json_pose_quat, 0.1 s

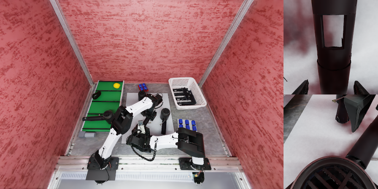R 223 63 62, 85 11 -51, 13 -99 0, 73. L 318 1 54, 1 6 -100, -54 -84 -6, 57. Camera -119 57 893, 63 0 -78, 0 -100 1
{"right": {"position": [0.223, 0.063, 0.062], "rotation": [0.029, -0.868, -0.055, -0.493], "gripper": 0.073}, "left": {"position": [0.318, 0.001, 0.054], "rotation": [0.031, -0.959, 0.281, 0.002], "gripper": 0.057}}

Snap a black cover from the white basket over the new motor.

{"right": {"position": [0.221, 0.065, 0.063], "rotation": [0.034, -0.868, -0.055, -0.492], "gripper": 0.033}, "left": {"position": [0.317, 0.000, 0.056], "rotation": [0.028, -0.960, 0.278, 0.001], "gripper": 0.058}}
